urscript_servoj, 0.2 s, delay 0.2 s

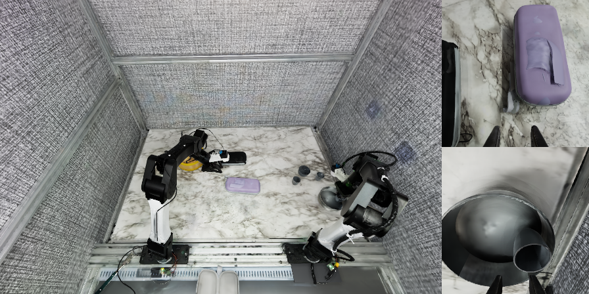R joints -39 93 66 -61 2 -49, 222 -489 82, 1 -5 -100, 18 -98 5, 23. L joints -17 119 92 -56 43 77, 363 70 98, -11 -68 -72, -99 13 3, 26. Camera -144 50 885, 64 2 -77, 0 -100 -2
servoj([-0.6790, 1.6222, 1.1577, -1.0594, 0.0340, -0.8550]) # right
rq_move(191) # right
servoj([-0.2979, 2.0712, 1.6099, -0.9757, 0.7518, 1.3381]) # left
rq_move(183) # left

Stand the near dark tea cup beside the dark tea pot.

servoj([-0.6734, 1.6602, 1.1160, -0.9867, 0.0342, -0.8470]) # right
rq_move(192) # right
rq_move(182) # left
